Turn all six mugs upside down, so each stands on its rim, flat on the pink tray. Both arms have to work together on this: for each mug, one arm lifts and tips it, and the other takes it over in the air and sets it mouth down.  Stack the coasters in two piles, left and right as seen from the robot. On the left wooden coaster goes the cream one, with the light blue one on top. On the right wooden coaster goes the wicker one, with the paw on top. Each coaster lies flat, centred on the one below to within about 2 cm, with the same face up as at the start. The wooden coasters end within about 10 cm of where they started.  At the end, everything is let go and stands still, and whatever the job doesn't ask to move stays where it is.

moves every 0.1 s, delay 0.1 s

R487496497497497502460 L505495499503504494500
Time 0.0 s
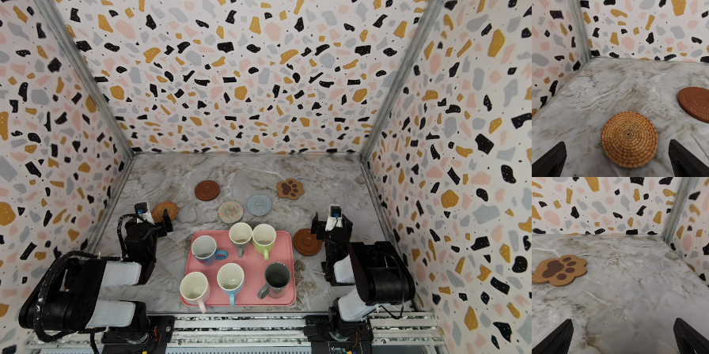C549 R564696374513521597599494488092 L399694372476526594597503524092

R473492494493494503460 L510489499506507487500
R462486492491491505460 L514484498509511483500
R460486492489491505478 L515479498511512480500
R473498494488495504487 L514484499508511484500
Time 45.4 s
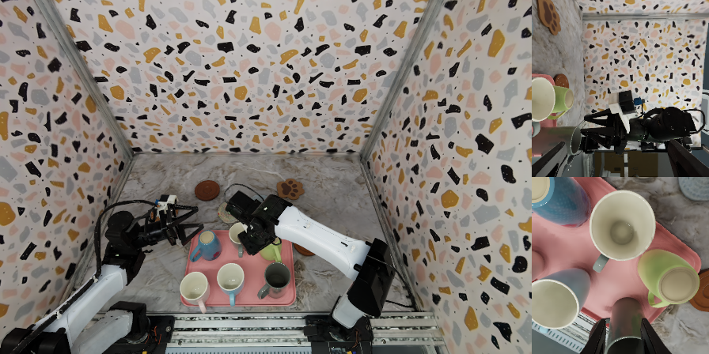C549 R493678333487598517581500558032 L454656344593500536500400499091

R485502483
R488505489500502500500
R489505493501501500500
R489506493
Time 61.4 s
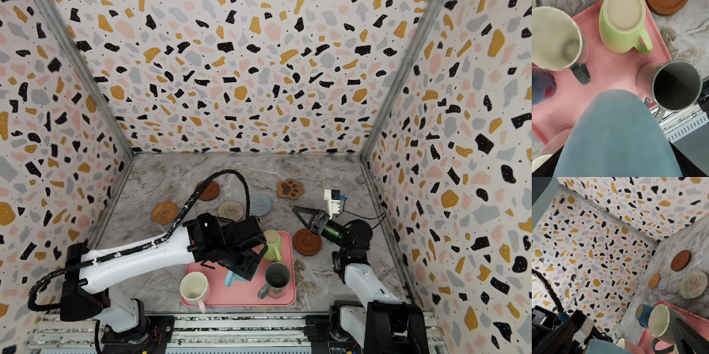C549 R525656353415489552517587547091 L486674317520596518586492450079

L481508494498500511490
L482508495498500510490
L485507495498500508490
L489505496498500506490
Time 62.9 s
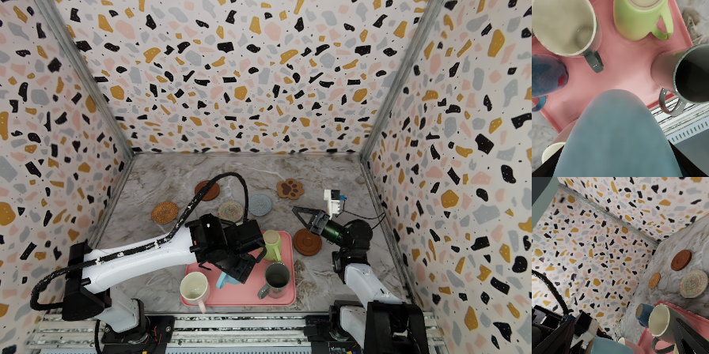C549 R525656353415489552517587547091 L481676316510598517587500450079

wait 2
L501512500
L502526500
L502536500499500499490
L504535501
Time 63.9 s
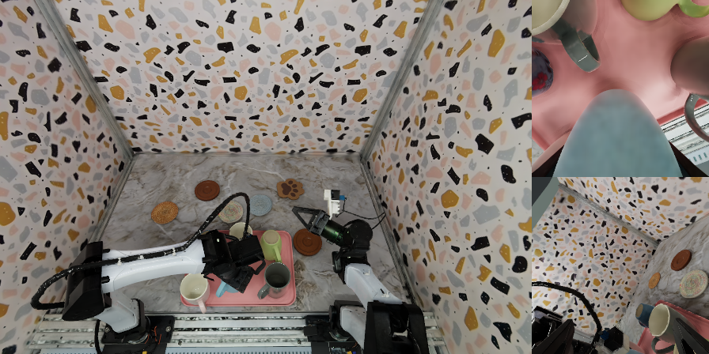C549 R525656353415489552517587547091 L478696316506599515587503450079

L511535503500500496490
L511530502500500497490
L510524501500500497490
L509516501500500497490
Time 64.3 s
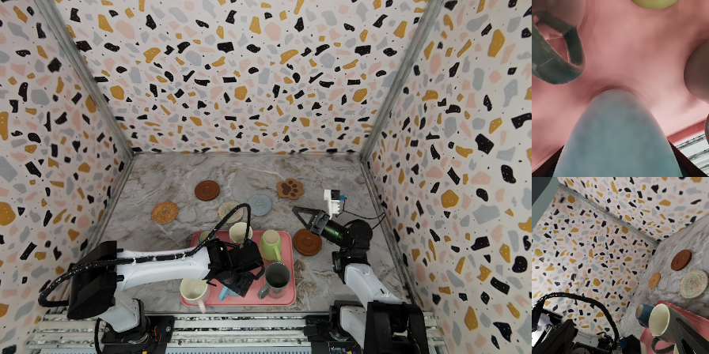C549 R525656353415489552517587547091 L479707316507598516587502450079

L507514501
L503514499
L500513498
L498513497497500502514
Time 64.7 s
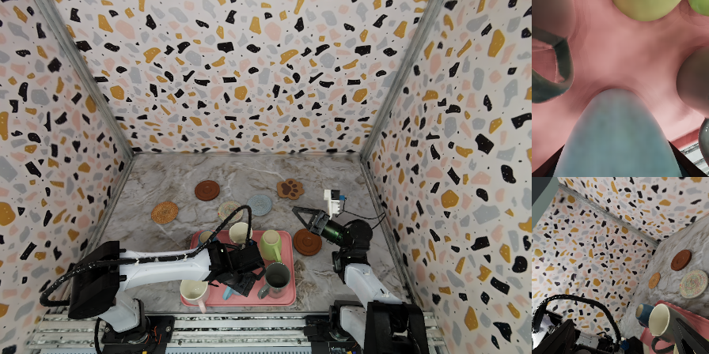C549 R525656353415489552517587547091 L482707317511598518586499450079

L497513496497500503513
L497513496497500503512
L497511496496500503500
L497509496497500502500
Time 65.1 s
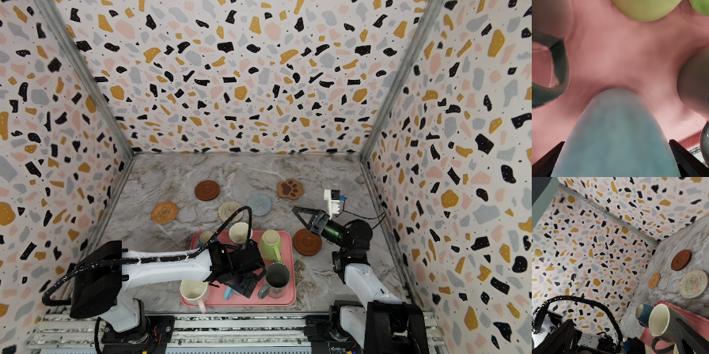C549 R525656353415489552517587547091 L482709317511598518586499450091

L498505497
L498480498
L499456499
L502436500
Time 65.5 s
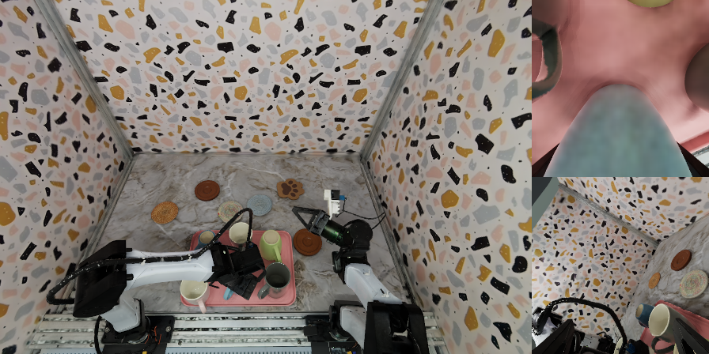C549 R525656353415489552517587547091 L481709316509598515586500450091

L505423501501501498500
L509424501503503497460
L511431500505506498460
L520451501507509498460
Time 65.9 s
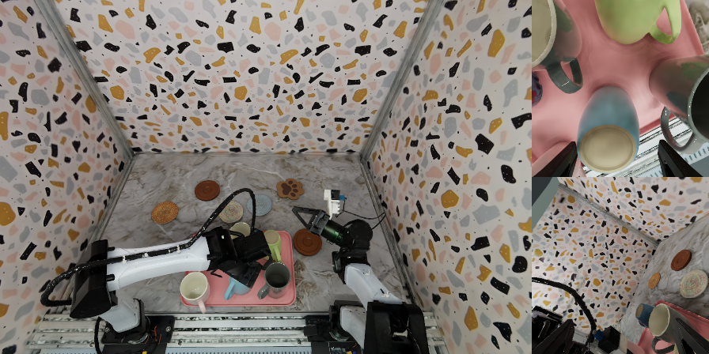C549 R525656353415489552517587547091 L487689318514598517586497449062

L526470504509510498480
L527487507509509500489
L518495507507506501500
L518496508508505498500
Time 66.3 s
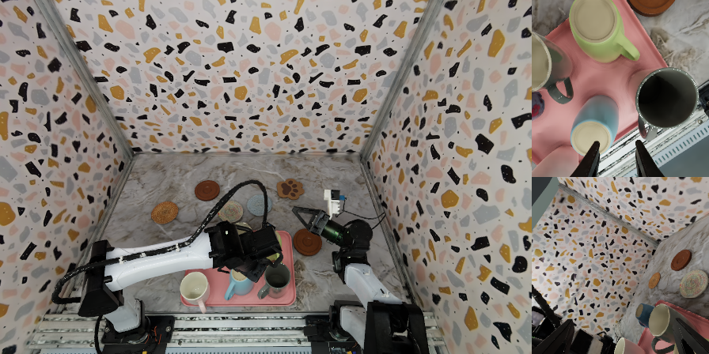C549 R525656353415489552517587547091 L495681317519596521581497441032

L518496509508505496500
L520498509508505495500
L519502509507504495500
L517503507506503496500
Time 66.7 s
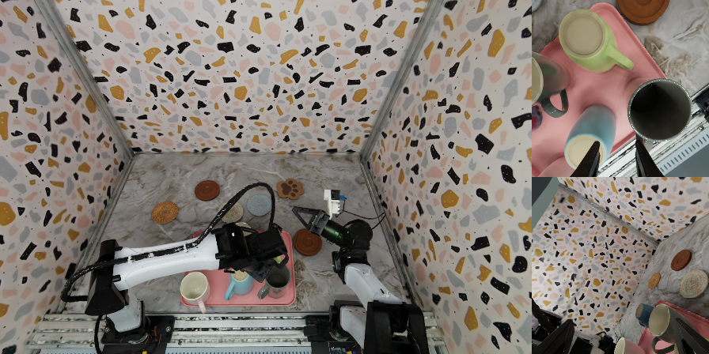C549 R525656353415489552517587547091 L500682319522594525578498437032

L514503506506503497500
L513502506505502497500
L511502506505502498500
L511502506505502498500
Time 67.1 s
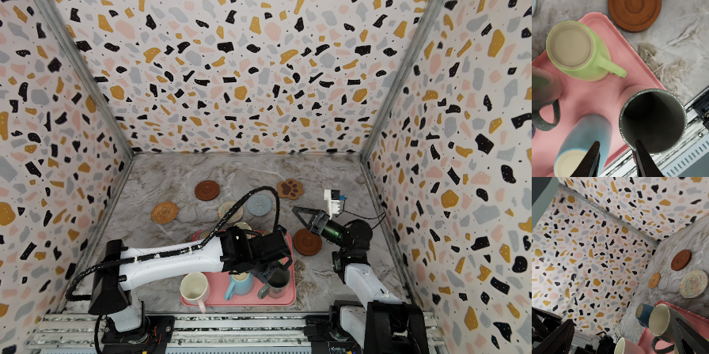C549 R525656353415489552517587547091 L503683319524594526577498436032

L510502506505502498500
L507501505504502498500
L505499505504501499500
L504497504503501499500
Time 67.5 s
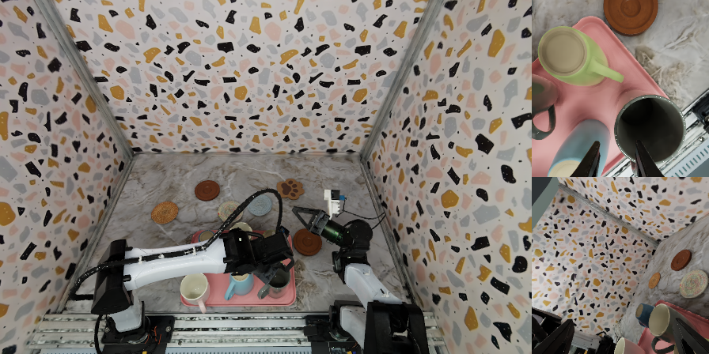C549 R525656353415489552517587547091 L505685320525593527576498435032

L504496504503501499500
L504496504503501499500
L504496503503501498500
L504496503503500498500
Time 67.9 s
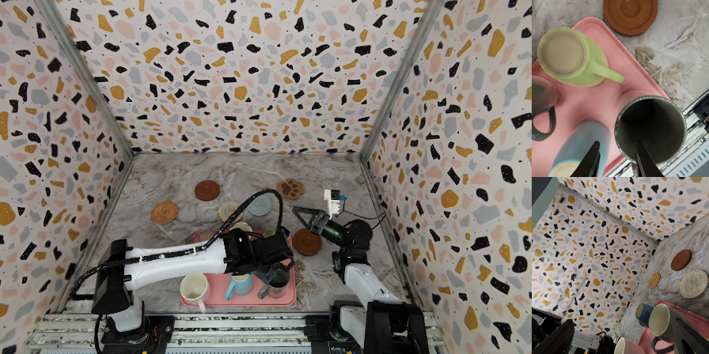C549 R525656353415489552517587547091 L505685320525593528575499434032

L503497503
L501498502
hold
hold
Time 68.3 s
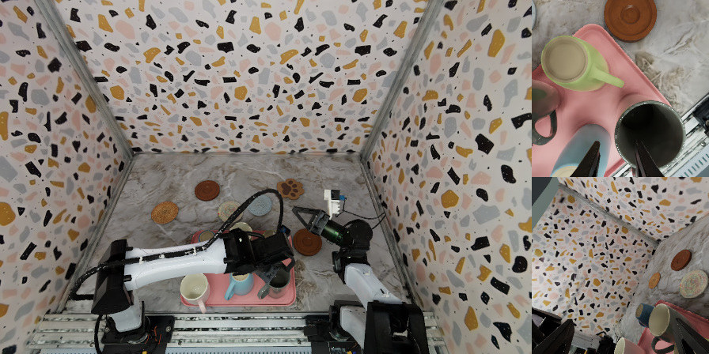C549 R525656353415489552517587547091 L506685321527592530575499434032

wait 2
L499514500
L499529500
L499527500
L503524501
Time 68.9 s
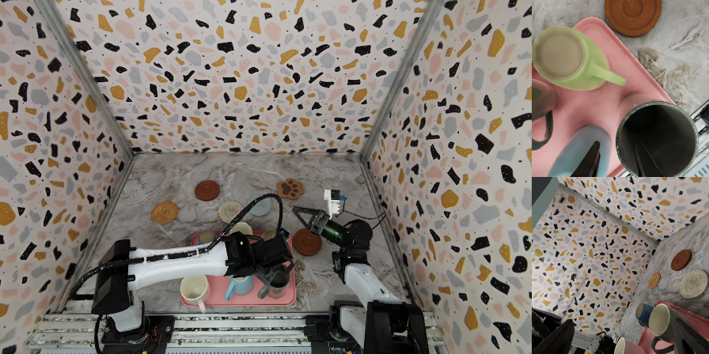C549 R525656353415489552517587547091 L504690321525592529576501434032

L508521502501500497500
L506522502
L504522501
L504515502
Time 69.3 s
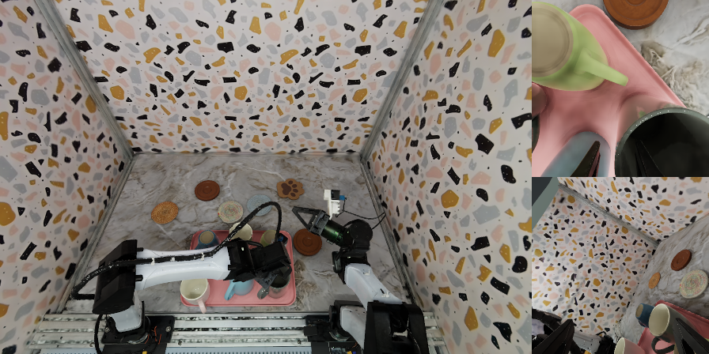C549 R525656353415489552517587547091 L505697321526592530576500434032

L501513501
L499511500499500501468
L497509499499500502468
L496509498498501503487
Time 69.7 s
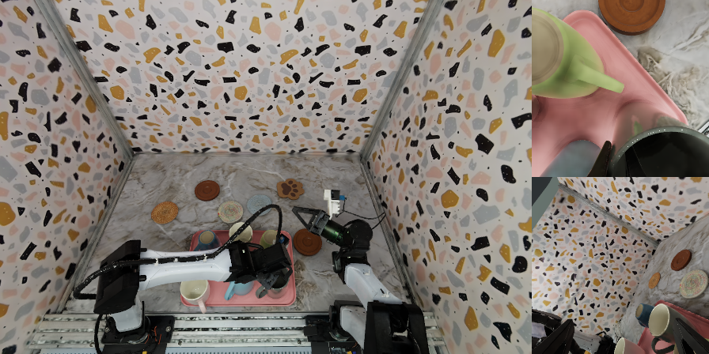C549 R525656353415489552517587547091 L507698321529590531575499434010

L495509498498500503490
L495509498498500503490
L495509498498500503490
L495494498498499502490
L495479499498499502490
L494464499497498501490
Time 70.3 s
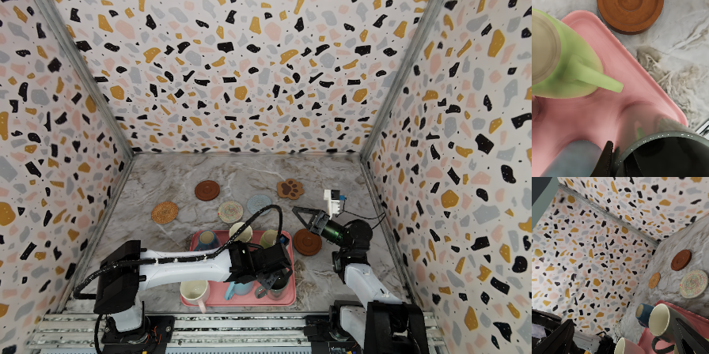C549 R525656353415489552517587547091 L507698321529591531575499434010

L496463499
L499455503497494489490
L500450508497489480490
L498450510496485473490
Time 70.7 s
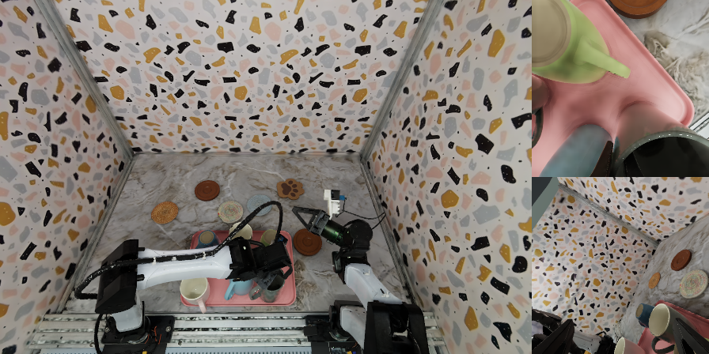C549 R525656353415489552517587547091 L502696320521594527576501435010

L497448510496483468490
L502450509496483465490
L508452510496483463490
L511452511497483461490
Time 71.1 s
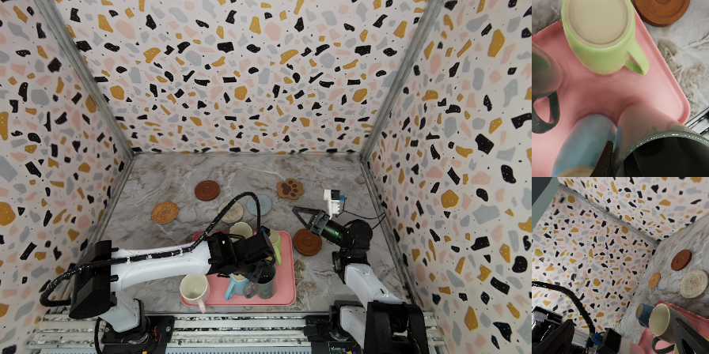C549 R525656353415489552517587547091 L495693322530592525584486448010

L511451512497484460490
L510448513497484460490
L510447514498485460490
L511445515498485459490
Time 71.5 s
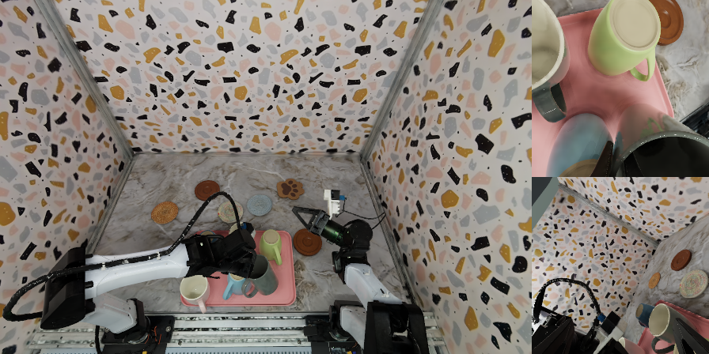C549 R525656353415489552517587547091 L491692323545586525587465465010

L511444515499486458490
L510442515499487457490
L510439515500488456490
L510437515500490455490
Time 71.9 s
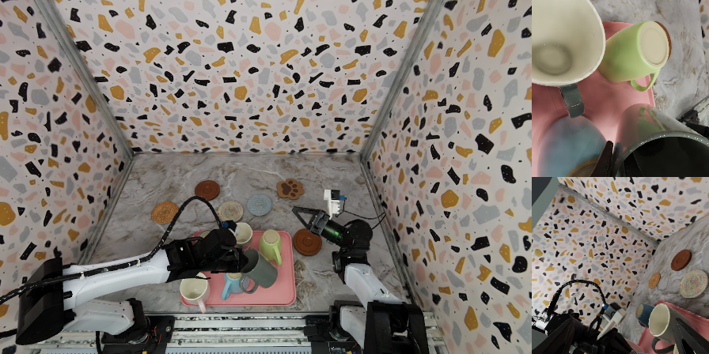C549 R525656353415489552517587547091 L487691326558576528581444482010

L510435516501491455490
L509432516503492454490
L508429516504493453490
R489500488500493500500 L507426515506495453490
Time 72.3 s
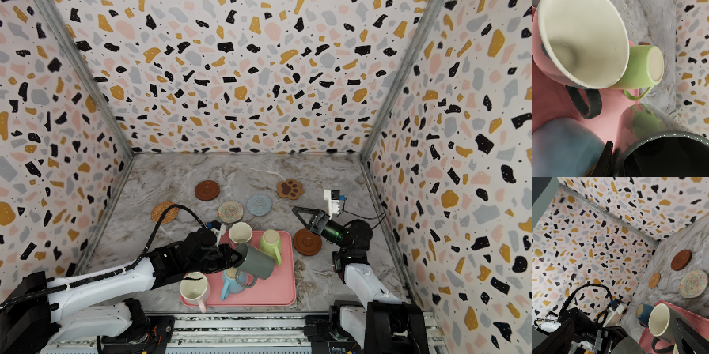C549 R525656353415489552517587547091 L482690329571563532567426498010

R489500488500493500500 L512426512508498460490
R491500490500494500500 L517426509511501467490
R495499493501496500500 L521426507513503473490
R497498494 L520428506514504475490
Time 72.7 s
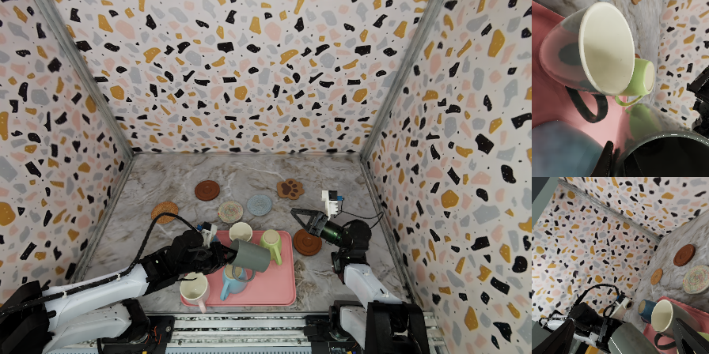C549 R523657352414489549515587546091 L480689331577553535554416507010

R486498483502491500500 L512429509513502470490
R484499481502490500500 L510429509512501469490
R476499473502485500500 L504431512512500465490
R476497470503483500500 L501436511511500465490
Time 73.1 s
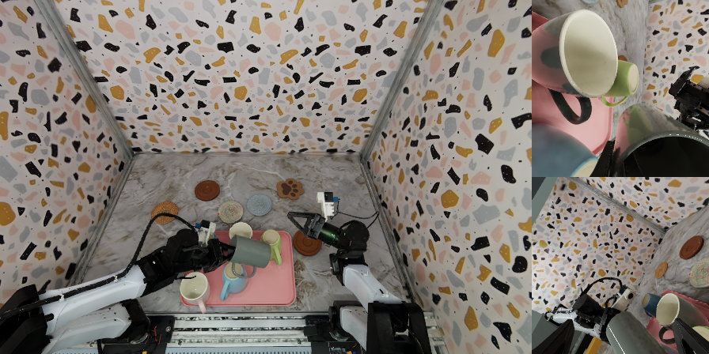C549 R519658348410489543512588546091 L480685332583543536544410507010

R477496471503484500500 L500439509511500467490
R478497477502487500500 L501437507513501469490
R479497483502491500500 L503433506515503471490
R481498487502493500500 L503434505516503473490
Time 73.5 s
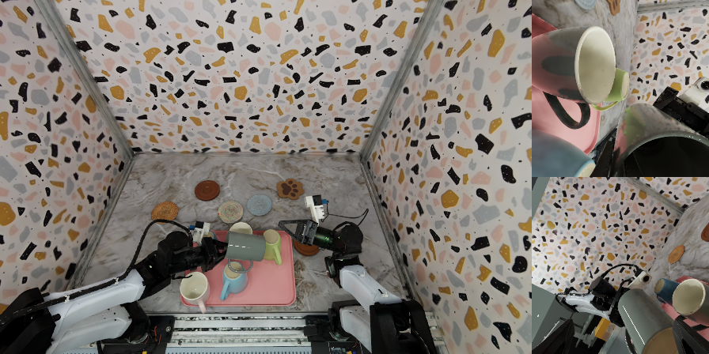C549 R511657340404489526503587549091 L477683334587530539527405513010

R485497492502496500500 L502437505516503475490
R488497497 L503442503515503478490
R490497500501500500500 L502446502515503480490
R491496500 L502449502514502482490
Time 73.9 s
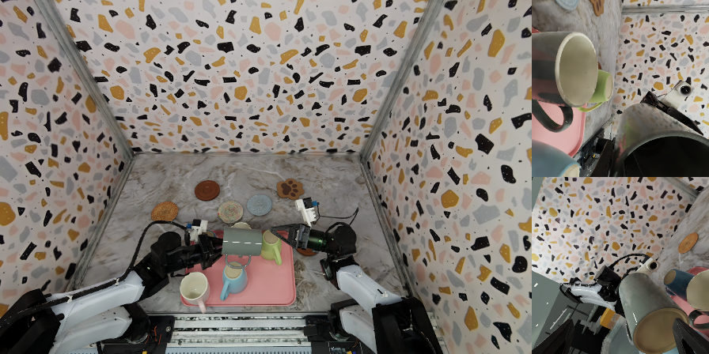C549 R506658337403490520501587548091 L477679335590521539518402511010

R492495501502501500500 L502451503514502483490
R492494501503500500500 L501453503514502483490
R493493501503500501500 L501453503514501484490
R495492503504501501500 L501454502514501485490
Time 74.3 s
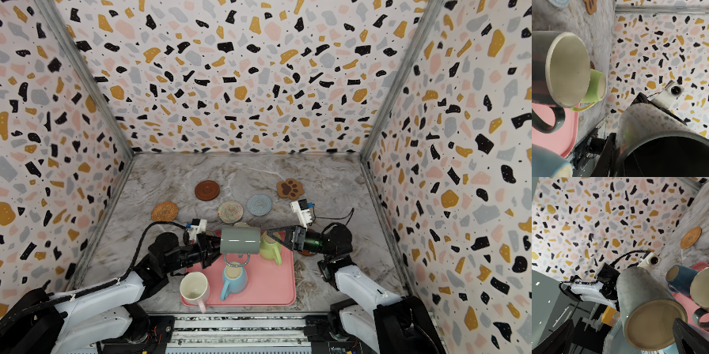C549 R504659335402490518500588547091 L476678336591516539512401512010

R496492504504502501500 L502454502514502486490
R498491505504502501500 L502454502515502487490
R499491505504502501500 L502456502514501487490
R499491505504502501500 L503457501514501488490
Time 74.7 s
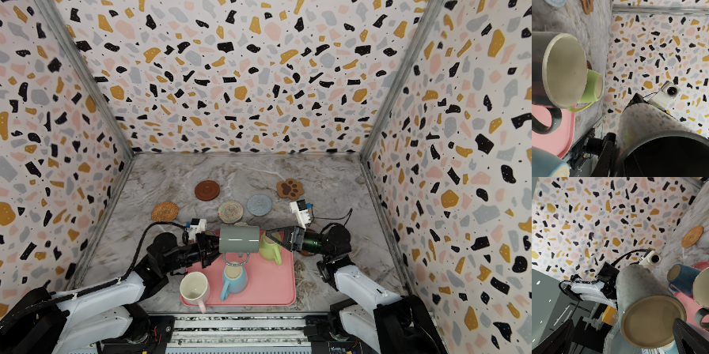C549 R503659335402490518500588547091 L476677336591514539510401511010

R499491505504502501500 L502460501513501489490
R499492504503502501500 L502464501512501490490
R499496503 L501468501511500492490
L501472502509500493490
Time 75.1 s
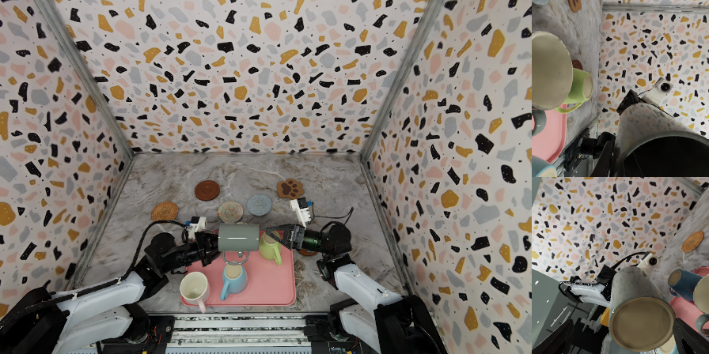C549 R503657336402489519500587550091 L476673336592508538506400507010

L500478502507499495490
L500483502506499496490
L500488502504499497490
L500494502
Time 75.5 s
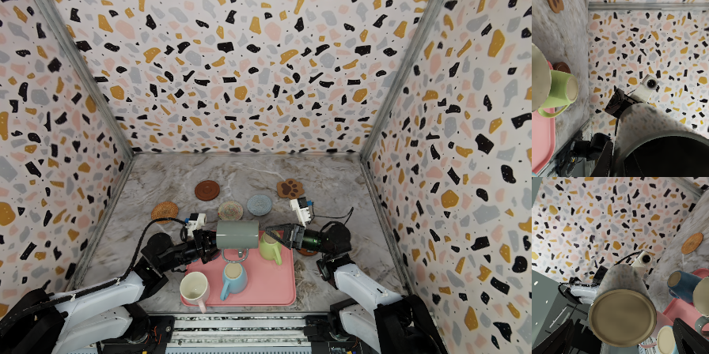C549 R503657336403489519500587550091 L477667336592501538501400500010

L500499502
L500503502
L500504502
L500504501
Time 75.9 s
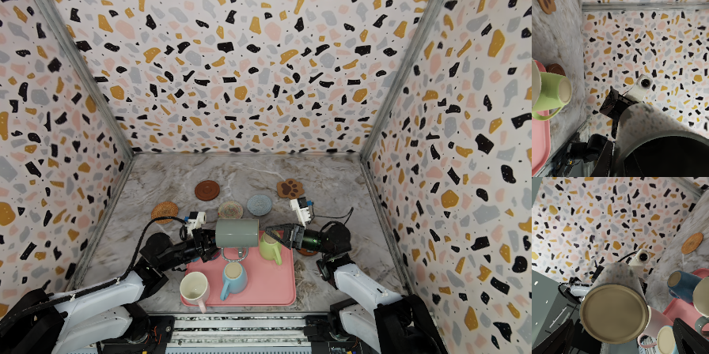C549 R503657336403489519500587550091 L477666336592498538499400498010

L500504501
L500504501
L500503501
L500504500
L500503500
L500503500
R485499497 L500503500
R470498495 L500503500
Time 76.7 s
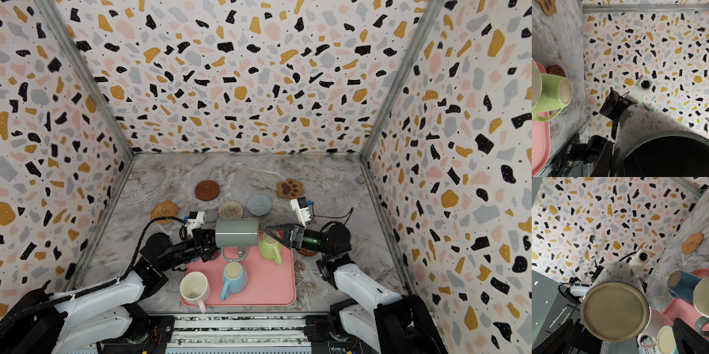C549 R502657336402489519500587550091 L477666336592498539499400498010

R472498497 L500503500
R471500503500504499500 L500503500
R469502507500507499500 L500503500
R473502505500506499500 L500503500
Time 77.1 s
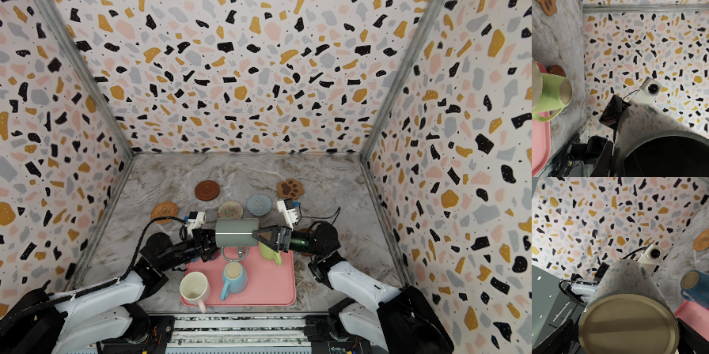C549 R492655333402489515498586551091 L477666336592499539499400498010

R477502505500506499500 L500502500
R481499506501506500500 L500502500
R484498507501505500500 L500502500
R486499504501504499500
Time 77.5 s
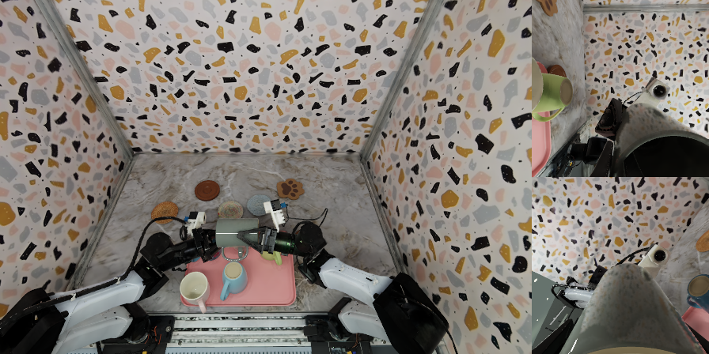C549 R483656333402490517500587550091 L477666336592499539499400499010

R494498504501503500500
R497499504
R499499503501502500460
R500499502501501500460
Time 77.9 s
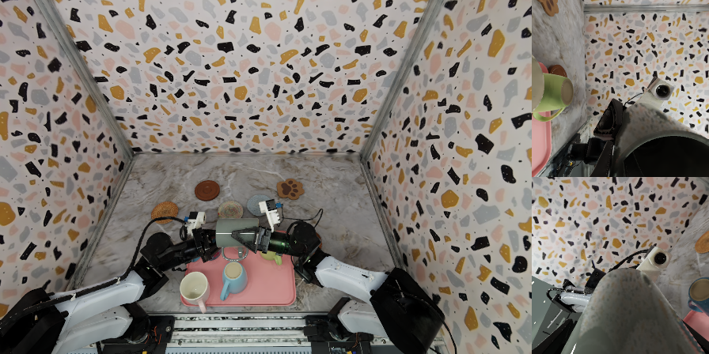C549 R480657333402491519502587549085 L477666336592499539499400499010

R500496500502500501460
R500496499502500501460
R500496499502500501460
R500496500 L500501500500500501522
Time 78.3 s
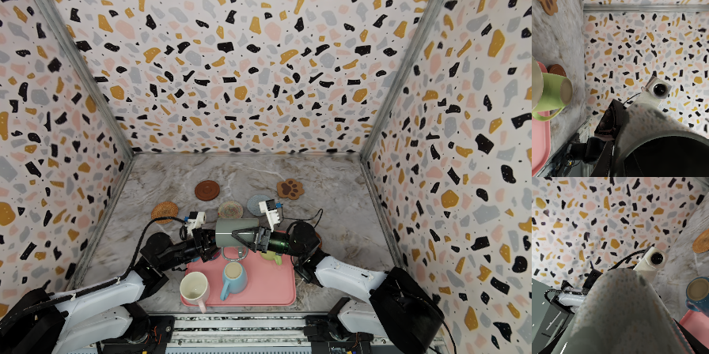C549 R480657334402491520502587549079 L476666336592499539499400499010

R500496500 L500501500500500501522
R500496499 L500502499500500501518
R501492499503500503490 L500507499
R501492499503500503490 L500507499
